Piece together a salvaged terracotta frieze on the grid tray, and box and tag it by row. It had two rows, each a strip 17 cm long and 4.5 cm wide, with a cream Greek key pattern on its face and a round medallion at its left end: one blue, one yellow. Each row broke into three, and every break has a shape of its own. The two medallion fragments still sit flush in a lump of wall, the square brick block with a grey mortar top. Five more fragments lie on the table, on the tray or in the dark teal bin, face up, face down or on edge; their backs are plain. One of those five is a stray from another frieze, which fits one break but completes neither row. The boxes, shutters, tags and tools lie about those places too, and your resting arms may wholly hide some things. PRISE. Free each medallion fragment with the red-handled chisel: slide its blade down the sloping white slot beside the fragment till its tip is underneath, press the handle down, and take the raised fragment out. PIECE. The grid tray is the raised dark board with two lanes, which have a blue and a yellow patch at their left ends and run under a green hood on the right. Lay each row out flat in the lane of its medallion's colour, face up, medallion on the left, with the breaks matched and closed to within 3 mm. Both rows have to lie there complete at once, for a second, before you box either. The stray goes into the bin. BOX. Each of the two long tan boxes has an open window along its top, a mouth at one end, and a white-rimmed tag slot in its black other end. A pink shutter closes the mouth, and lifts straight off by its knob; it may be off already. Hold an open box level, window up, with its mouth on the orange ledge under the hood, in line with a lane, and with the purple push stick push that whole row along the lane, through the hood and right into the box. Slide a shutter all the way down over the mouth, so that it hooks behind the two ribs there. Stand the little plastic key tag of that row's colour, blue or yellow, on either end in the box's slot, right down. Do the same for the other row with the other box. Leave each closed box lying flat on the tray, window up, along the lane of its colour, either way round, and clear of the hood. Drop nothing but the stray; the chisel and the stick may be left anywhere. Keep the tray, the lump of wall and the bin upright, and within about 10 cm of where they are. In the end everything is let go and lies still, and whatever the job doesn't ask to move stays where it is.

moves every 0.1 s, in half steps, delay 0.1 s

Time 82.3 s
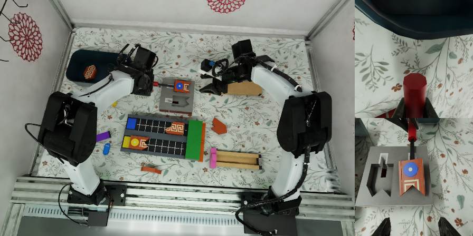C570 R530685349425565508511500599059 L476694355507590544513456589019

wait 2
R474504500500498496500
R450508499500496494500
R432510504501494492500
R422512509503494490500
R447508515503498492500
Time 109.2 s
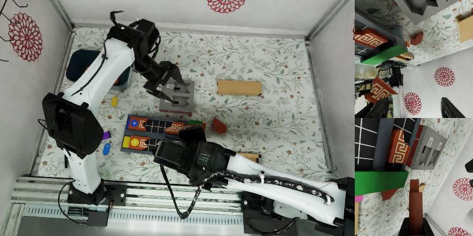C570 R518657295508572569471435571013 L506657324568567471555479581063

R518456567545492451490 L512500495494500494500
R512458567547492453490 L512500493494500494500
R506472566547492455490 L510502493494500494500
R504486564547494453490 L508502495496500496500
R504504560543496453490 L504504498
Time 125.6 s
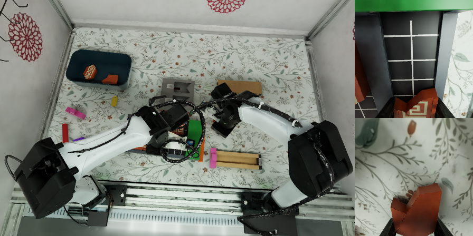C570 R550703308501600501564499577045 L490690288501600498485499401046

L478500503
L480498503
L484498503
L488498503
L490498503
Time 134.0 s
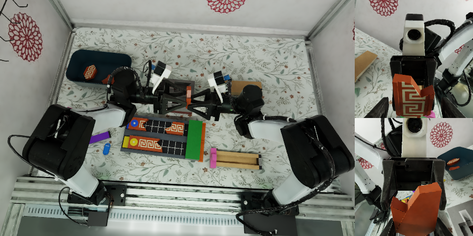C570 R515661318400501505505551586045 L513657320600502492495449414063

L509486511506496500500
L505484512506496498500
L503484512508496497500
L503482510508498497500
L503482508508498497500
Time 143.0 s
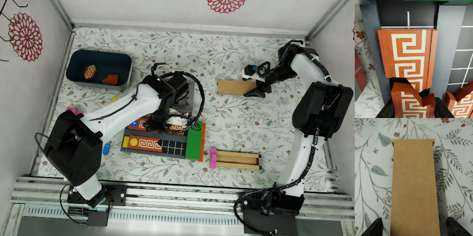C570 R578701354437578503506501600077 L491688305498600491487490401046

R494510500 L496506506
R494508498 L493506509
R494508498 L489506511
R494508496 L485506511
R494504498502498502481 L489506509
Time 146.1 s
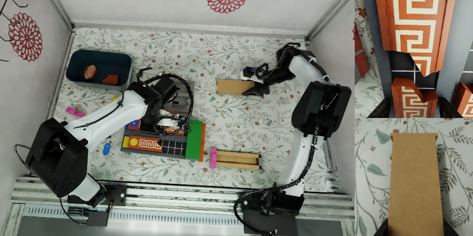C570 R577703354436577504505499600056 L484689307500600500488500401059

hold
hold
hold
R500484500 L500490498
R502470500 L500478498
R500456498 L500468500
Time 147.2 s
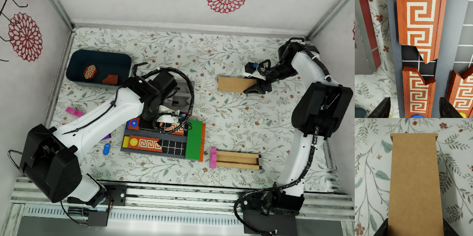C570 R577695353435576501509507599056 L485680308504600506486506401059

R466430464457526517490 L547478513528524464505
R465434462453528519490 L551488515528524462505
R463436460453530521490 L555490518531526460500
R461430460458530525490 L562484524533526458500
R459426463462532527490 L564478528535526458500
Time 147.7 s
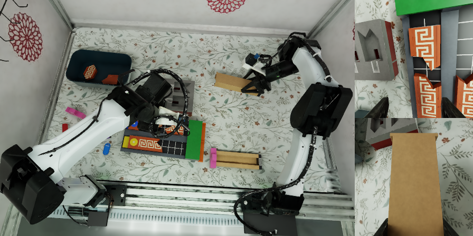C570 R571687348427568493522534592056 L491676309525595520477526406064

R457422459464530528490 L566474534537524455500
R457418463464530528490 L566472534539524453506
R458418467466530530490 L566470532539526453506
R458422467464528532490 L568464532541526453505
R460426465464526532490 L568458534541526451500
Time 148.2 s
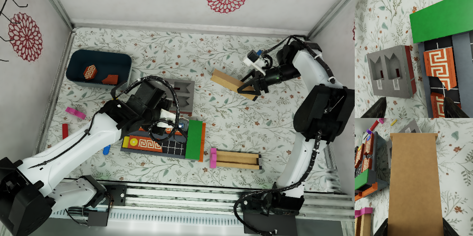C570 R564680342416555493529556578056 L498674312545584531473545415069

R462426468464526530490 L566454534543526451500
R462428468462524531490 L564450534543526449500
R462426470462522531490 L564446532545526449500
R464428472462522531490 L562442532547526447500
R466432472458520527490 L562440530547526447506
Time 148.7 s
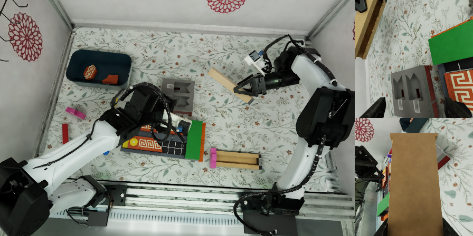C570 R557671336407536494527579555056 L508671316569562537476568431071

R470436474453520523490 L560442528547528449506
R474438478453518517490 L560448526545528451505
R476442477449518513490 L556448522545528451500
R478446477449518511490 L553446521547526449500
R478448477448518509490 L549442517549526449500
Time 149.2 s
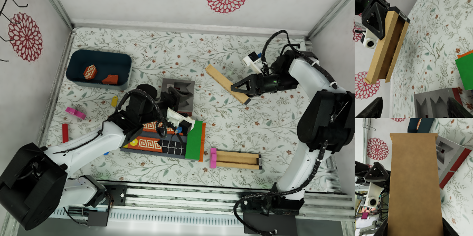C570 R552665332403526496524594524056 L517667320586536536487584448078

R477450479450518509490 L547438515549526449500
R477450483452518509490 L543434511549526449500
R477452483456518509490 L539434510545524451500
R479456487464516508490 L535434508541522453500
R484462493478514507490 L524430506536516462500
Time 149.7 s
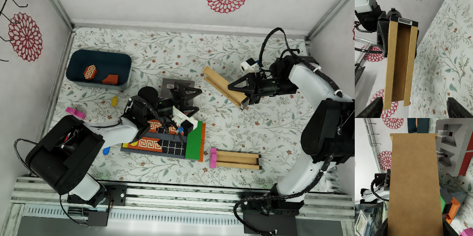C570 R548659327402522498522597489056 L526665323595510529500594466078

R486468499488510507490 L518434503530512468500
R486472499497508508490 L514446499522510474500
R486472499499506508490 L516462501519508479500
R488474499502506506490 L514476501513508483500
R488470501506504506490 L514480501511506485500
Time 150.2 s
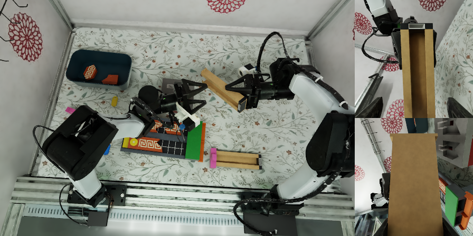C570 R545658325402520501519595476056 L529658325597497525509597476078

R488470499508504505490 L512480503509506485500
R488472499510502505490 L512482503509504487500
R490474501512502505490 L508486499507504488500
R494474504514500505490 L504490496505504490500
R496474504514500503490 L504490494505504492500
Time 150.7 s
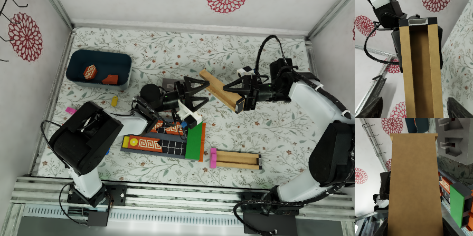C570 R544657324402519503518595473056 L531657327597493523512597478078

R498474504514500503490 L504490494503504492500
R498476502514500503490 L502490494503504492500
R498476502516498503490 L502490496503502492500
R498478500514498503490 L502490496504502494500
R498486500510498503490 L500490496504500496500
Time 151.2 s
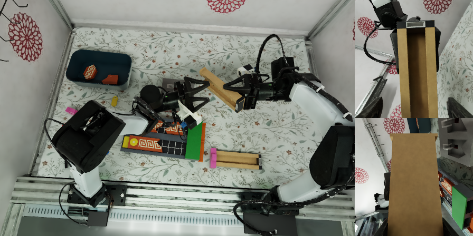C570 R543655325402518503517595475056 L531657326597491522514597479078

R500490502508500501490 L500492498
R500494502506500500490
hold
hold
hold
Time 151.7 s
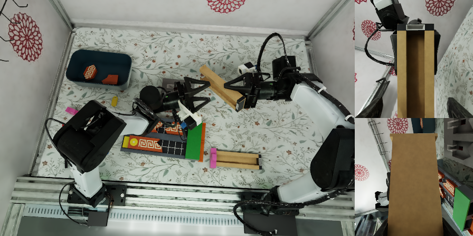C570 R543654325402517504516596479056 L531656326597489521515597480078

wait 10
L511502509
L519502519
L519500517
L521508521
L519514519
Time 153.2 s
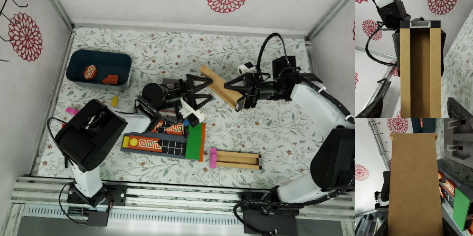C570 R543654325402517504516596479056 L534654328597488521516597481078

L521514521
L517514517
L515512513
L515514513
L515512515
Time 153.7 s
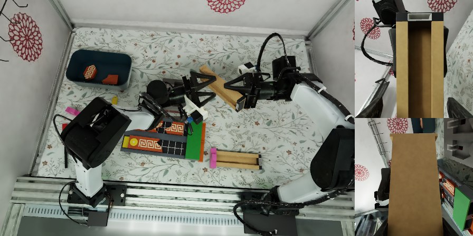C570 R543654325402517504516596479056 L537655330597489522516597480078

L517512517
L515512515
L511512511
L506512506
L504512504
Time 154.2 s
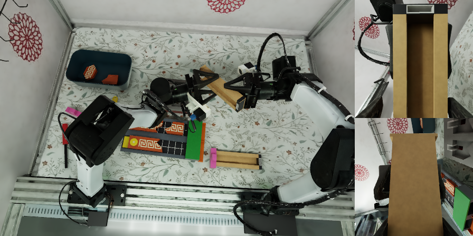C570 R543654325402517504516596479056 L538655332597489522516597480078

L504510504
L502508504
L502504502
L500500502500500500461
L500500500500500500461
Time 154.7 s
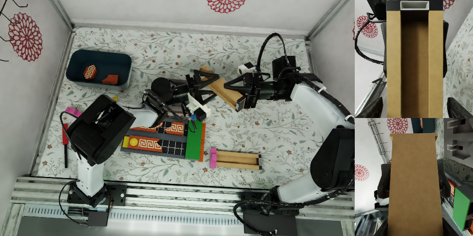C570 R543654325402517504516596479056 L539656333597490522515597480061

L500500500500500500479
L500498500500500500484
L500498500500500500484
L500498500500500500484
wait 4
R500502500500500500520
R500502500500500500520
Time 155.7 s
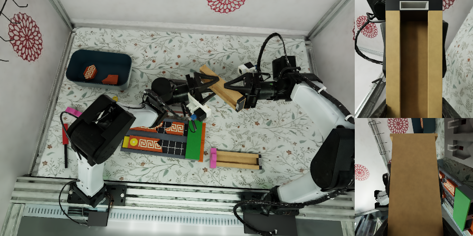C570 R543654325401517504516596479057 L539657333597490522515597479056

R500502500500500500516
L498494500
L498492500
L498492500
R513502509 L498492500
R525502516 L498492500
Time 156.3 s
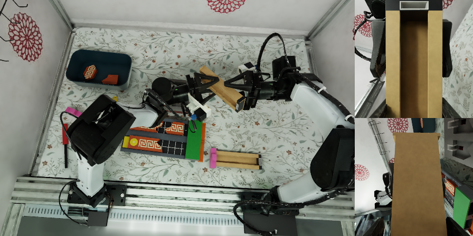C570 R543654325401517503516596479074 L539657333597491522514597478056

R534498524 L498492500
R539494521 L500492500
R545490513500504500500 L492492497
R549490509498506500500 L484494495
R555490506498510500500 L489508487492498507490
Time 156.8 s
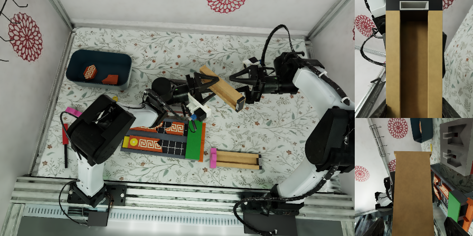C570 R550655331402517504516597480074 L539657333597490522514597479056

R557492506498514502500 L498524476483496515490
R554494504498516502500 L515536479471494524490
R552494505498516500500 L529540484464490530490
R548494505496516502500 L541546487460490533490
R546494503496516502500 L544550493458488537490
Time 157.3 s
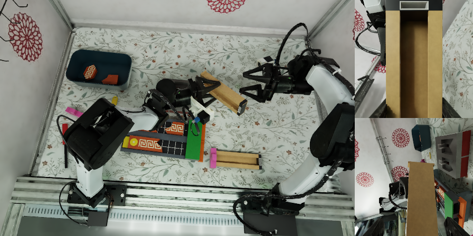C570 R561655334403517514514597479074 L543663330597505525504594466056

R542494501496516502500 L540548495456486537490
R540490501498514500500 L534550494454484537490
R534486502500514500500 L529550488452484537490
R532480502502512500500 L527552482452484537490
R528480498502512500500 L525554476452486539490
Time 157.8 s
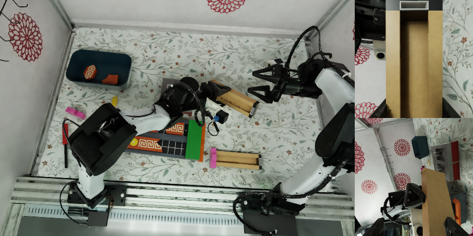C570 R568657336404517522511596475074 L552671329591530528489583446056

R528478498502510500500 L520562473450486539490
R518480497502508500500 L516570469449486541490
R510480495 L514584465447486544490
R504480494 L507592459447486546490
R503478492 L503592454447486546490
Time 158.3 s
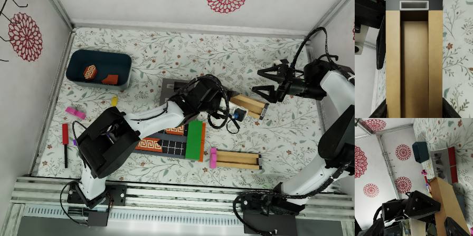C570 R571657337405517526510596475074 L559677325581553525479566427056

R503478492 L497584450447486546490
R503480492 L495576448447486546490
R501482492 L490570445447486546490
R502488494 L486570441447486546490
R500496496 L478568437449486545490
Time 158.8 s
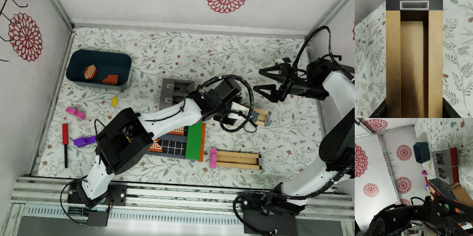C570 R572654336405517527511597477074 L564685319567573514474541412056

L474568436449486545490
L468562438453488543490
L468556444456490539490
L467546450464492532490
L467542454470494528490
